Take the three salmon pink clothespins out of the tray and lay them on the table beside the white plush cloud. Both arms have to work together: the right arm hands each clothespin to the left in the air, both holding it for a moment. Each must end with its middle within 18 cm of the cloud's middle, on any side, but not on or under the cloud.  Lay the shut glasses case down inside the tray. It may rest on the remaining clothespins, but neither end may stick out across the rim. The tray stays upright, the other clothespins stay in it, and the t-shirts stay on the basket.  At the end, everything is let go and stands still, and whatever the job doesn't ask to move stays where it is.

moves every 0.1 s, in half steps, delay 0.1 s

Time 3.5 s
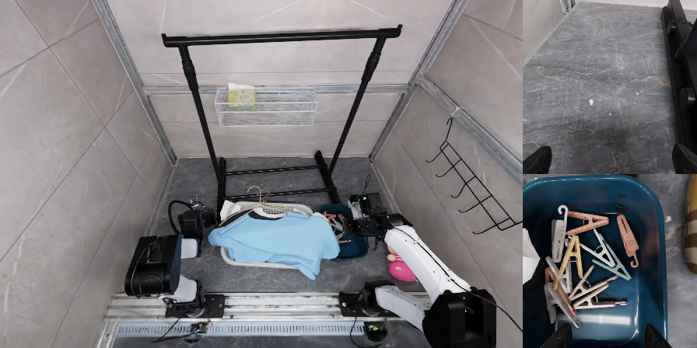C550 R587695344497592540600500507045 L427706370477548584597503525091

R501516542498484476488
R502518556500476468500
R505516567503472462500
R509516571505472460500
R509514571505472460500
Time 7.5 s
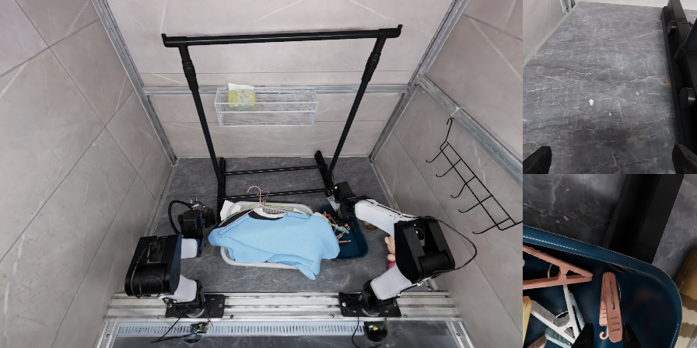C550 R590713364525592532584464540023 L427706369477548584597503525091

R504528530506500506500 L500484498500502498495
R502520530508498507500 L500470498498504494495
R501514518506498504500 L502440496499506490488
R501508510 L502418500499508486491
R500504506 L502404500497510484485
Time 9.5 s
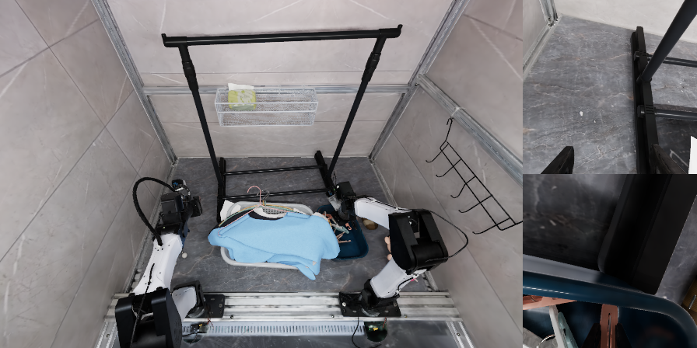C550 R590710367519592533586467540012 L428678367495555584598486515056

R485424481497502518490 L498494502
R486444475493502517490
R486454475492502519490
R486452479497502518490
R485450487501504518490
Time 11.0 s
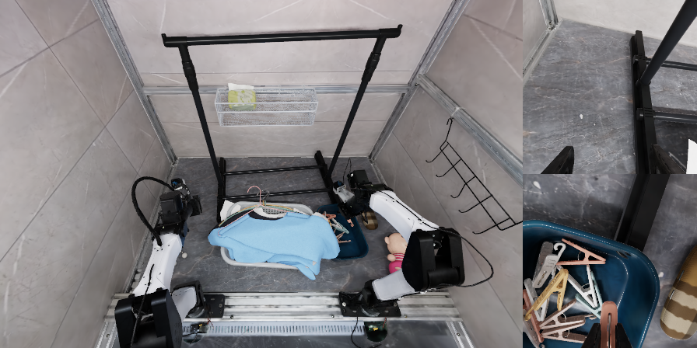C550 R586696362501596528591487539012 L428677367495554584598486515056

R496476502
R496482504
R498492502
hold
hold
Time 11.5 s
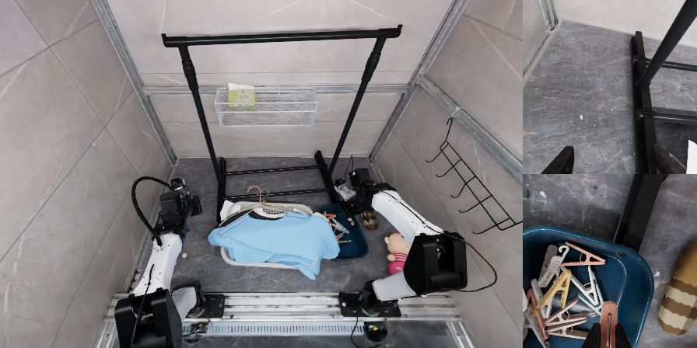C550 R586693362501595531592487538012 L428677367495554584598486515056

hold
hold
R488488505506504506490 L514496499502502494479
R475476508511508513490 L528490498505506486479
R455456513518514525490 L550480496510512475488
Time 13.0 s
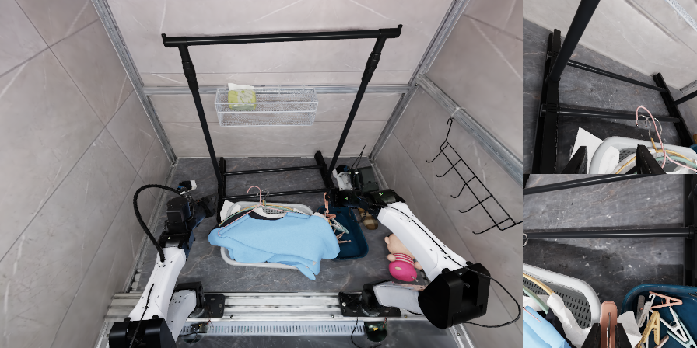C550 R560669365461573556592535519012 L455666363538532587578439488035

R417454504509504561490 L587478469498532454500
R418454500507500561490 L585480464495534456500
R418452498507498561490 L583480462493534457500
R418452494505494561490 L583478460491536459500
R419454490505492561490 L581478458491536459500
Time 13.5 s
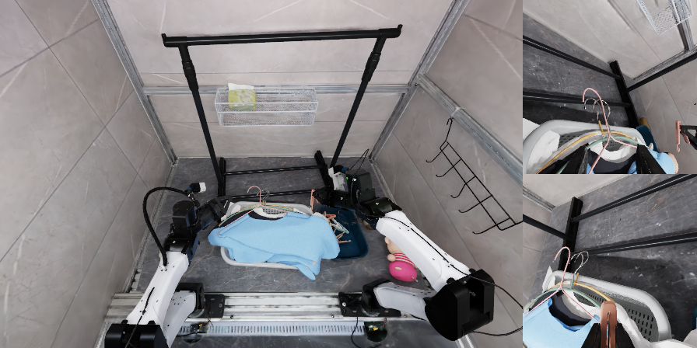C550 R546663362439555558575564517012 L470662357561521577556421477035

R421456486503488560490 L578482454489538461500
R421456482501486560490 L576484452487538463500
R423458478499482560490 L574484450485540465500
R424458472499480558490 L574486450483540467500
R428464468498476556490 L570492447480542468500
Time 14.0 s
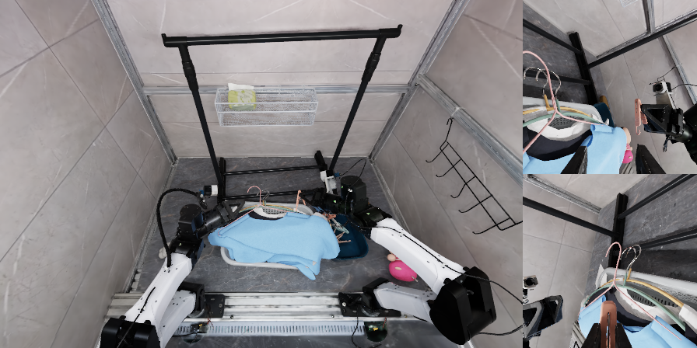C550 R532659358420534550547586517012 L483659349579510560532409473035

R431468464498474556490 L568496445480542470500
R435478463496472552490 L564496445480542474500
R443486463494472546490 L556494448482538479500
R454484468499476538490 L545494457485532483500
R462480477502480532490 L539496469487524485500
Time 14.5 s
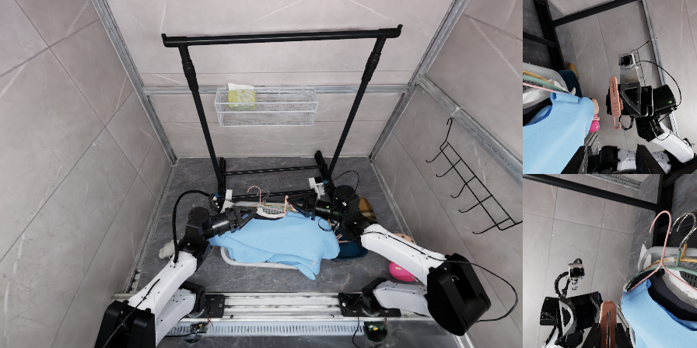C550 R521658351407514535519597513012 L494658341592502540512403478035

R467482481506486527490 L536502477489520489500
R471486486506488521490 L533504485491516491500
R477494488505492516490 L529504488492514493500
R481498490505494514490 L525504490494512494500
R483502491503494512490 L525502490494510494500
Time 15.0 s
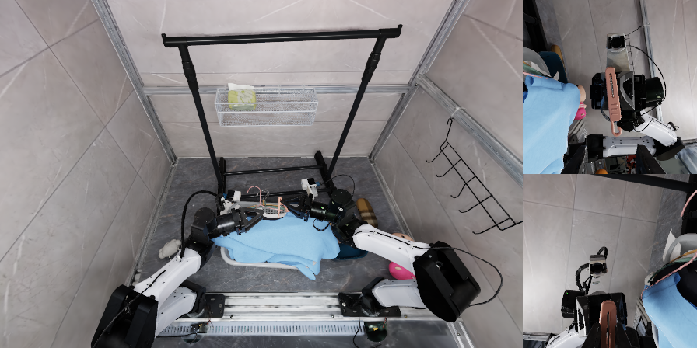C550 R516656349404503529507599513012 L500658339595499532504402483035

R483506491503494510490 L525502490496510496500
R483506493503496510490 L523502490496508496500
R487506493505496508490 L514504495496506498500
R492506493506498506490 L510504497
R498506496506500504490 L506504498
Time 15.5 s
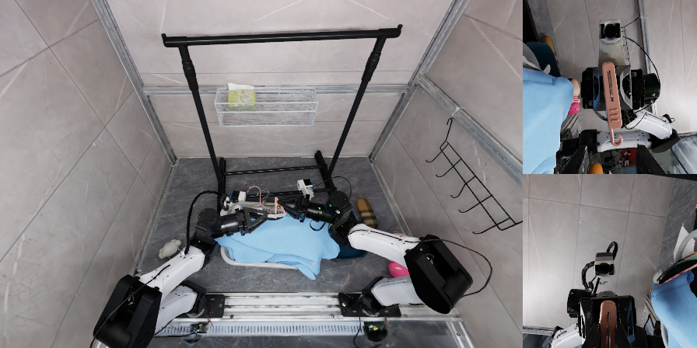C550 R513655348403499526502599512012 L503657338596496528501401483035

R498508496 L506504498
R498510496 L506506498
R498512496 L506506498
R498510498 L504506498
L504504498
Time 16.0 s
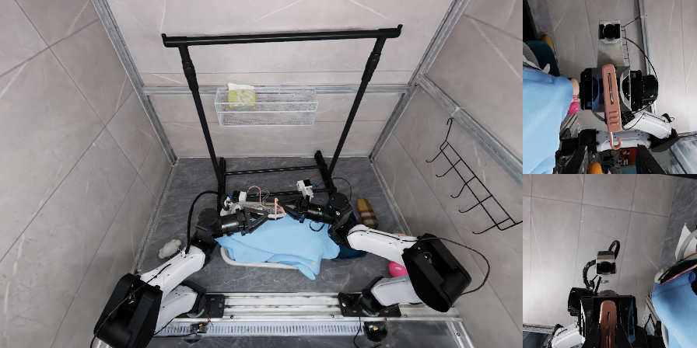C550 R513657347403498525501599513012 L503658337596497527501401484035

hold
hold
hold
hold
R500504500
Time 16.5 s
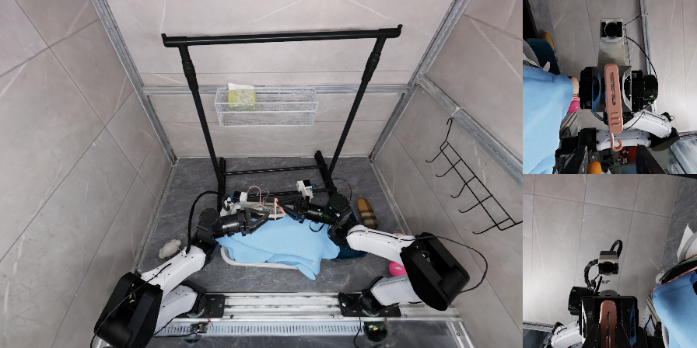C550 R513656347403496525500599515012 L504658337596497527501401485035

hold
L527498508494500498500
L557494516488500497500
L566490523486500495500
L542478527494494494500
L516472523500490494500
R496502496 L503472518504492494500
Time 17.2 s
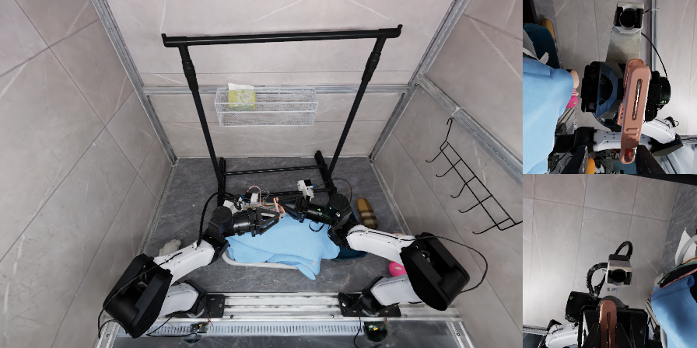C550 R513656348404496528501599515012 L513660338597499524501400493035

R496502494 L501474516504492496500
R496502494 L501474516504494496465
R496502494 L501474516504494496465
R497496492 L499486514502494498486
R495498490 L499486512502494498500
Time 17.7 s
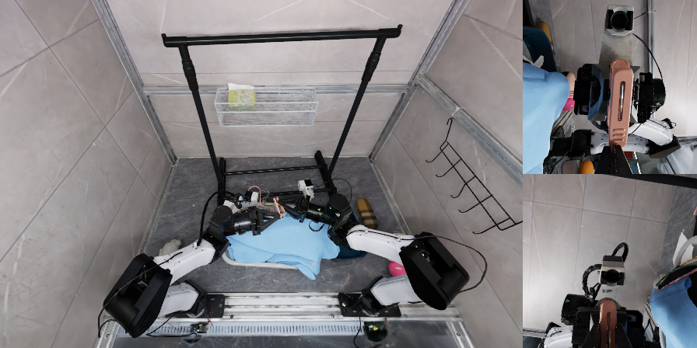C550 R514657349404497529501599515012 L513659338597498524500400493000

R497498490 L499486510502494498500
R497498490 L499486512504494498500
R495498490 L499486512504494498500
R495498490 L499486510504494498500
R495498490 L499486510504494498500
R495498490500494500490 L497486510504494498500
R495498490500494500490 L497486510504494498500
R495498490500494500490 L497486510504494498500
R497498488500494500518 L497486510504494498500
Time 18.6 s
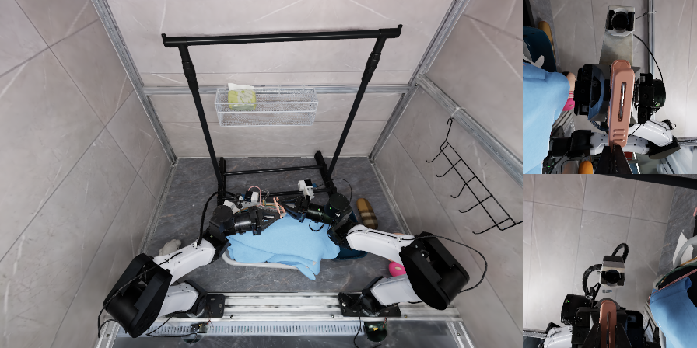C550 R514657349404497529501599515012 L513659338597498524500400493000

R499498488500494500518 L497486510504494498500
R525500484498496498515 L471490512504490500500
R559502495496504498500 L444502502504492506500
R573502518489518493500 L427518512503484518500
R569500541481530488500 L426540524502480528500
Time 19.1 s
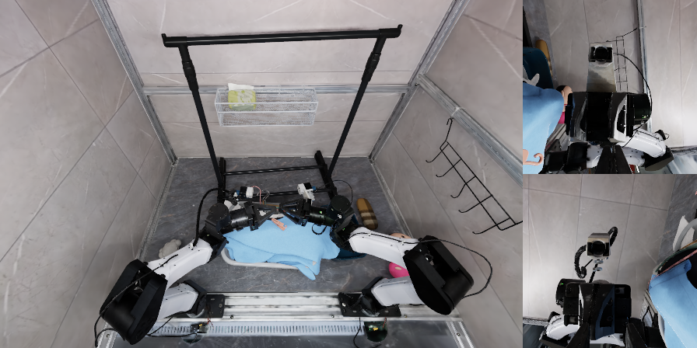C550 R518657345403499524502599513029 L506652344593495536500401487000

R545502540483526489500 L455558515494488530500
R538512549477530484500 L458566523491486533500
R541512561475536482500 L451558530493484538500
R540500559483536485500 L456540525498486530500
R546502558483538483500 L450540526497486534500
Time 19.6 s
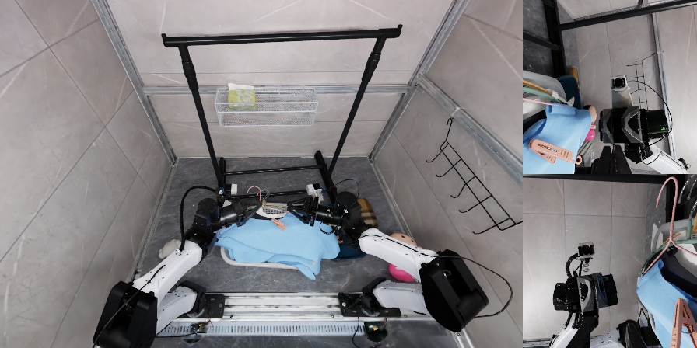C550 R523660349406512533512599498029 L495657351585510551519402488000

R550508558482540479500 L444548524495486538500
R546506556483538483500 L450546518493488534500
R552508554483538481500 L444546518493488536500
R556512553482540477500 L439552515491490539500
R552508550486536479500 L445546512491492533500
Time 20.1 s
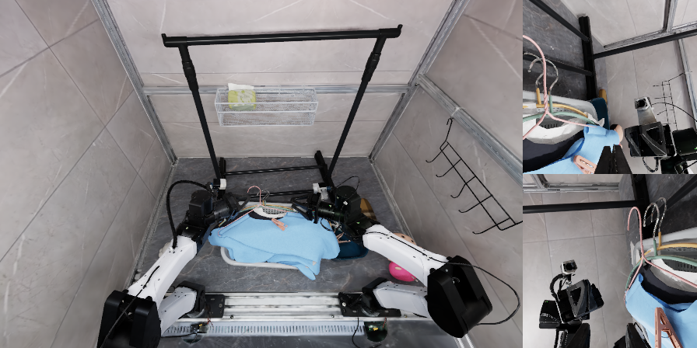C550 R528664354414527542522596483029 L484661358574526562539408493000

R556508549486536477500 L441550511489494537500
R561514545484536475500 L437560509485494539500
R559514543486534477500 L441558507483496535500
R561516541486534475500 L438558503481498537500
R565524539484536473500 L434560499479500538500
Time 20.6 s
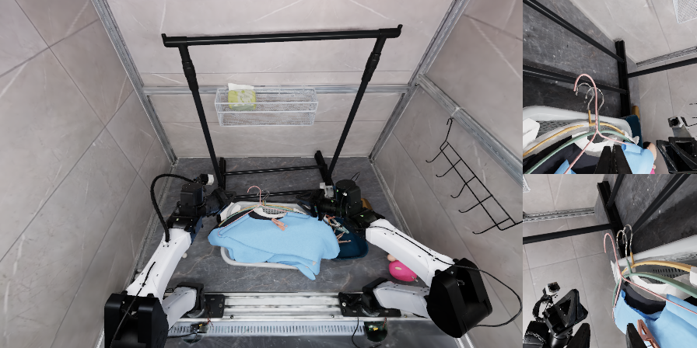C550 R533667359424542549530591470029 L471664364560543568558418500000

R563522539484534475500 L438554497479500534500
R565526537482534471500 L435556491477502534500
R569530536480534468500 L431560487473504534500
R566528531482530471500 L437556487473506532500
R570530530482530469500 L435556483471508532500
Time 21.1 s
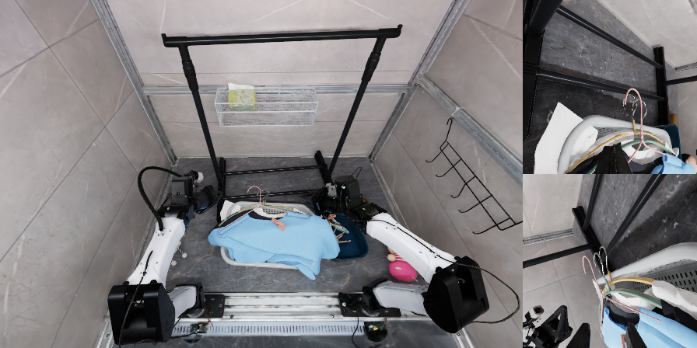C550 R540671362437557552538582456029 L455669368543561567574434512000

R574532526483530467500 L434558477469510532500
R572528524482530469500 L436554475470510528500
R575528522483530467500 L434554469466512525500
R577530518481528464500 L433554465464516525500
R575528518483526467500 L439552463464516521500
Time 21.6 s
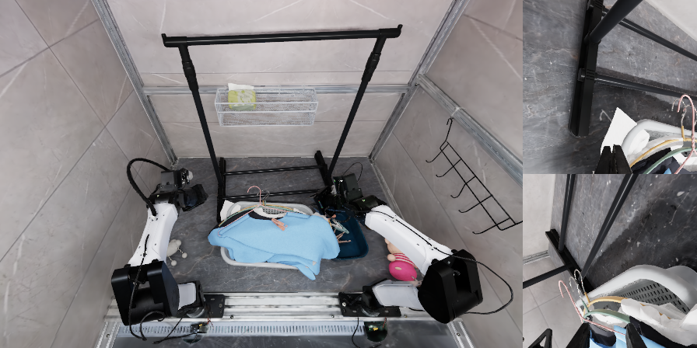C550 R547677364451572550545569443029 L440674368529576558586453519000

R579530514483526465500 L437552457460520519500
R581532510481526462500 L438554451457522517500
R577528510483524465500 L443548453459520513500
R582530506481524462500 L446548446457524509500
R586530505479524460500 L447546440453526506500
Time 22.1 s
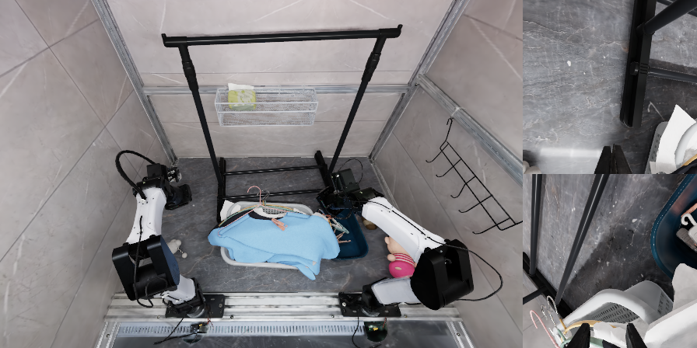C550 R555683365467584543550554432029 L424679366518589541593471521000

R582526502481522462500 L452542442458524503500
R584526501481522460500 L453542436454526498500
R589528495479522458500 L453542428452530494500
R583524496481520462500 L465536435457528491500
R581534496479520460500 L467544431455528488500
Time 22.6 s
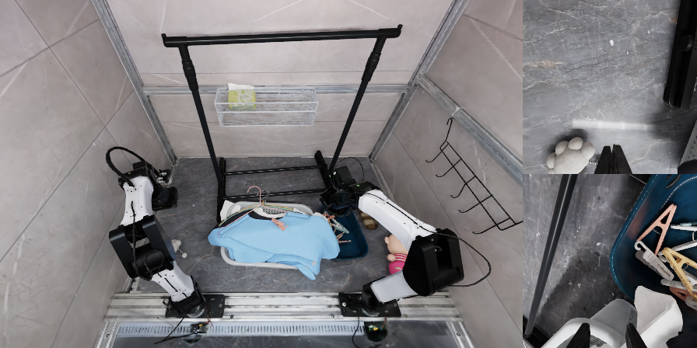C550 R564689365485593534552536423029 L408684361513597520597484516000

R577542494477518458500 L474550428453530486500
R571540495479518460500 L479548432455526484500
R558542497485518465500 L491556441463522487500
R548534500490516471500 L508556448469516490500
R542532503494516475500 L515552457475512492500
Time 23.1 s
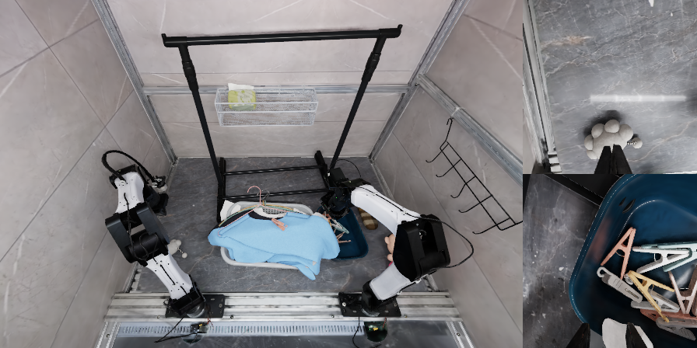C550 R569698364500597523553519418029 L399690356511599501599489506000

R536530503494516477500 L519556459477510492500
R532528502496516478500 L521556464479508490500
R532524500498516480500 L523552468481506488500
R532520502497514482500 L524548472483506487500
R534520501497514482500 L526546472483504487500
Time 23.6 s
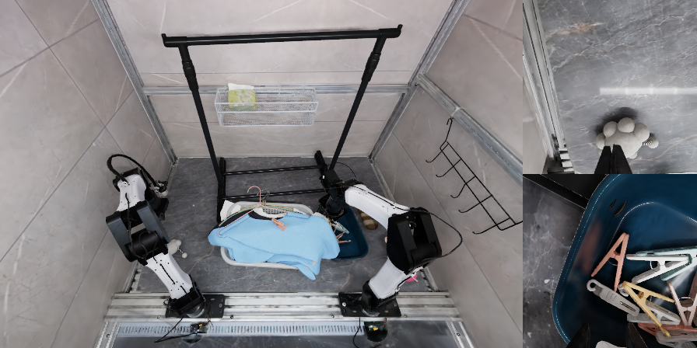C550 R569703364505598520552515416029 L397695354506600496600494504000

R534522499495514482500 L528548470483504487500
R534522499496514480500 L528548470481504486500
R534516497497512482500 L530542470483504485500
R534510497497512482500 L530536470483504483500
R536504497499512484500 L533530468485502483500
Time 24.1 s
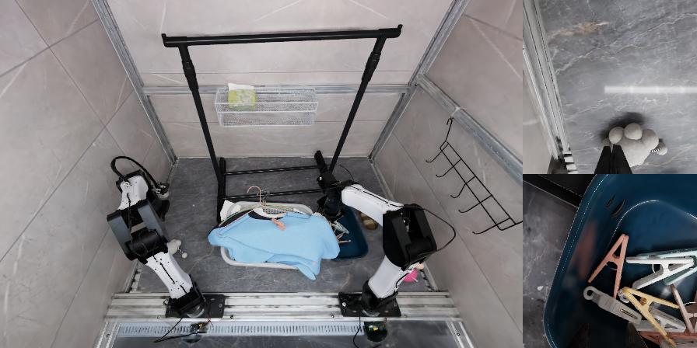C550 R569706365507598519551512415029 L396698354503600494600497503000

R536504497499510484500 L535528469485502481500
R536504497499510484500 L535528469485502481500
R537506495497510484500 L537528469485502481500
R533506495497510486500 L532524472487502481500
R527506494497508490500 L525514482491500485500
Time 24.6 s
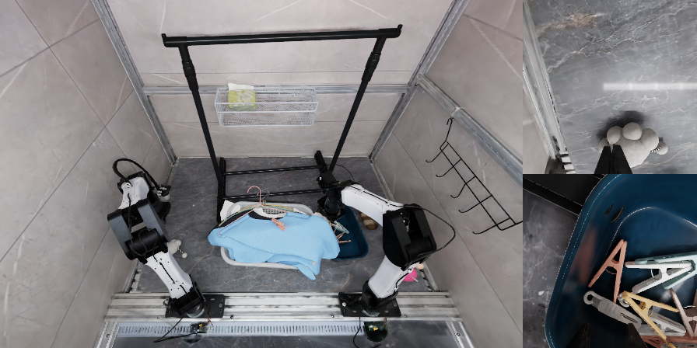C550 R570706365510598519550512414029 L397701352505599491600495502000

R519504493497504492500 L517504489495500490500
R512502495 L510498495
R506500496 L506498498
hold
hold
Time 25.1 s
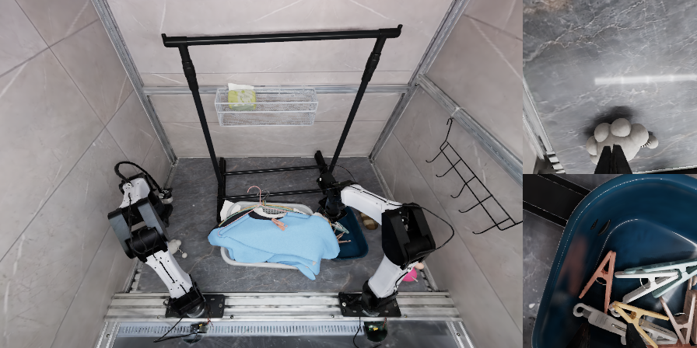C550 R573707364516597518548508413029 L400702350511599488599489502000

hold
R498498502
R498498502
R498498504
R498498504
R498498504
R496498502
R496498502
R496498504
R498498502
R496498502
R496498502
R498498502
R496470502 L502490500502500500514
R494442502502496502500 L506484500502500496506
R480418498502484502500 L510474499502500494506
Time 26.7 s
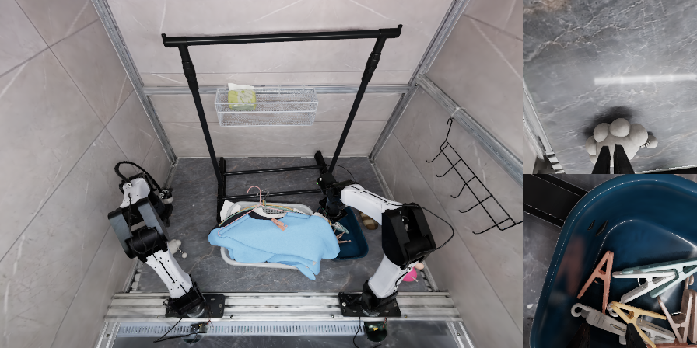C550 R573705365516597518548508413029 L400702350512599488599489502009

R469408490500474502500 L516464499505498490500
R469420480498472500500 L518466497503498490500
R458430471496462500500 L523460494505498486506
R454440466494456498500 L525454494505498486506
R447438464494448498500 L527448492505498484508
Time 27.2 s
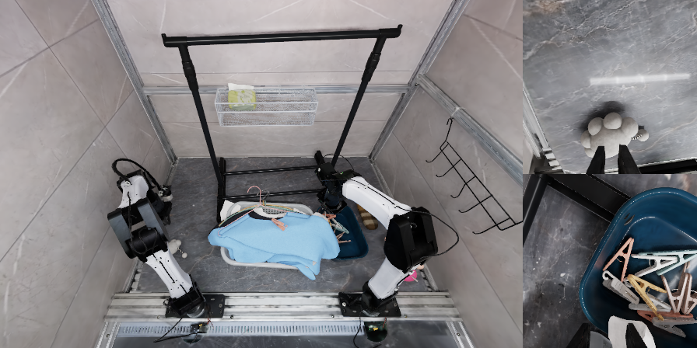C550 R566692365512597521562509422029 L402697350517598488599484503012

R442434467496444500500 L527442494507498485505
R443434465496444500500 L529440492507498483507
R445436466496444500500 L531438490507500483505
R445440464498442500500 L531438488509500483508
R447444462498442498500 L529438486509498483505
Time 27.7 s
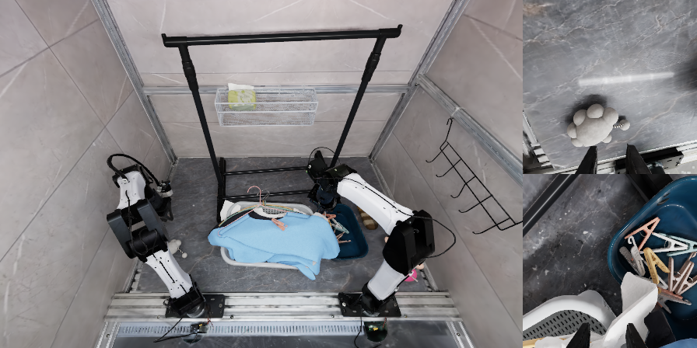C550 R554681361506597522584507447029 L406690351525596490597475503023

R447450460498442498500 L529436486509498483507
R447450460498442498500 L529434488509498485505
R447454460498442500505 L529432488509498485508
R447456462500442500505 L531438486513496487505
R464472469498458498500 L529450482511498489500
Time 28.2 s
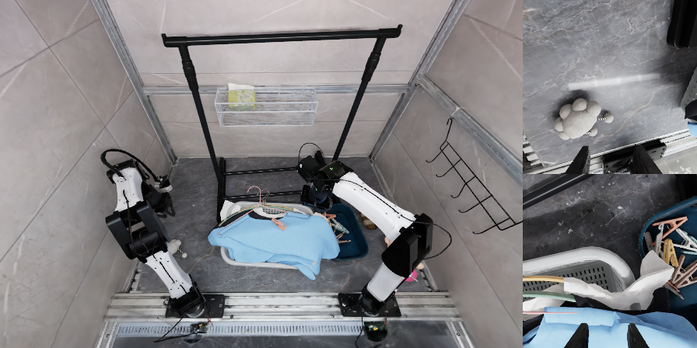C550 R544672355499597523597506479033 L409682352531595495595469503034

R480484478498474498500 L524460480507498490500
R495494488498488500500 L518470479503498492500
R497498492498492500500 L516476479501498492500
R496498494 L514478481500500494500
R496498494 L514478481500500494500
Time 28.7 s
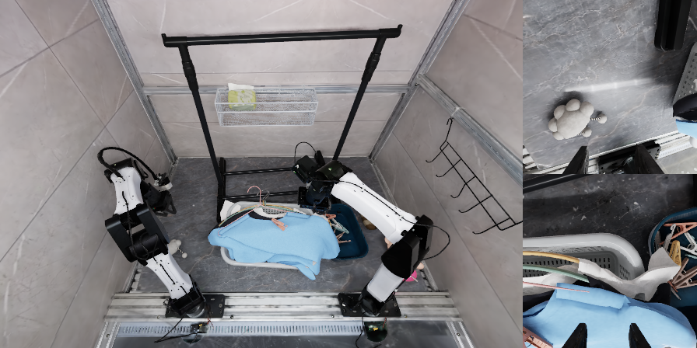C550 R542671354498597523599505488033 L410680352533594498594467503034

R496498494 L514480479
R496498496 L514484481498500494500
R496498496 L514490481494500494500
L512498481492500493500
L511502483490500493500
